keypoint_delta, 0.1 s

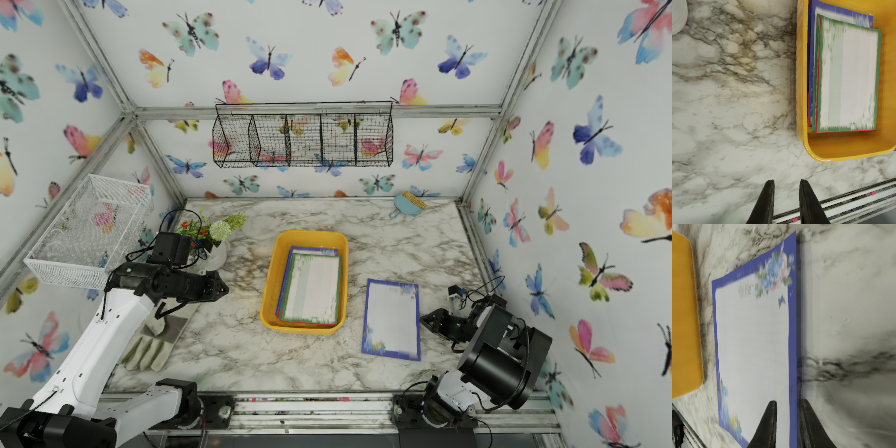R 256 868 342, -57 69 44, 73 67 -11, 19. L -296 695 356, 31 89 35, 95 -30 -7, 20. Camera 901, -1 77 63, 100 1 0

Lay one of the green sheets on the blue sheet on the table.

R503451501512516496525514496 L500500500504499500496501500
